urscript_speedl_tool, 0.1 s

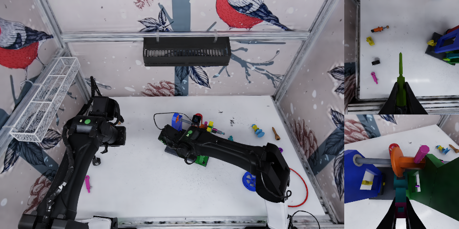R 89 718 464, 27 71 65, 93 -2 -36, 16. L -211 627 412, 0 90 43, 100 0 1, 15. Camera 876, 0 76 65, 100 0 0

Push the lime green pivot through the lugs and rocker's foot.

speedl(in_tool([0.000, 0.000, 0.000, 0.00, 0.00, 0.00]), a=5) # right
rq_move(229) # right
speedl(in_tool([0.000, 0.000, 0.000, 0.00, 0.00, 0.00]), a=5) # left
rq_move(231) # left
